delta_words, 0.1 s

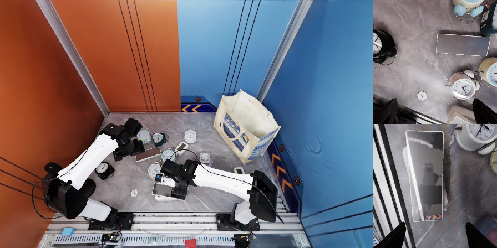R -41 773 254, -20 97 12, 14 -9 99, 80. L -284 706 394, -14 97 20, 91 4 41, 94. Camera 901, 0 76 65, 100 0 0

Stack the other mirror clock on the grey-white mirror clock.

R right 33 up 16 away 22 tipnear 1 ccw 1 tipright 1 open 1 L right 7 down 12 away 11 tipnear 1 cw 11 open 1
